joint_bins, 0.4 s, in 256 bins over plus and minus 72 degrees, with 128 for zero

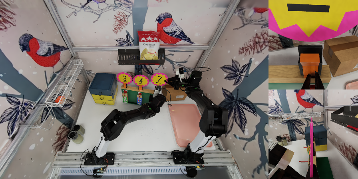R joints -3 102 79 24 -82 5, 432 -170 339, 21 98 0, 97 -21 -8, 2. L joints -56 118 89 10 -41 -13, 411 -117 224, 94 -22 -26, -23 -97 0, 6. Camera -116 61 899, 64 0 -77, -1 -100 -1

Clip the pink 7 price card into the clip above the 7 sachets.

128 128 125 132 128 128 0 128 128 128 128 128 128 14
